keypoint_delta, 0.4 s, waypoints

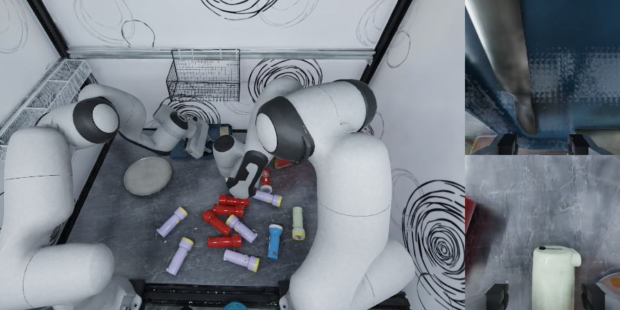R 2 843 551, 11 98 15, -26 -12 96, 59. L -109 843 742, 71 70 -7, 8 2 100, 39. Camera 878, 0 78 63, 100 0 0

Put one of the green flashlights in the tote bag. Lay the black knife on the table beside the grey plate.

R497510508491497521505502476 L502512507502498507501500498
